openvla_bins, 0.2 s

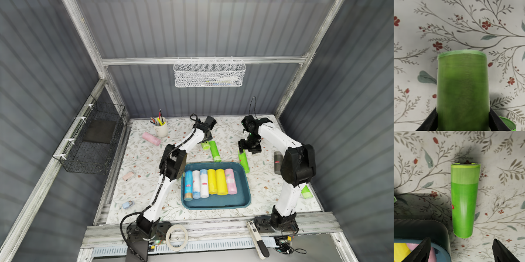R 288 125 927, -2 64 77, 100 -1 3, 72. L 39 47 1063, -1 17 98, 95 -30 7, 42. Camera 908, 0 -63 -77

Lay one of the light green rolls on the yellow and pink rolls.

128 128 128 128 128 128 189 128 128 98 126 128 137 0
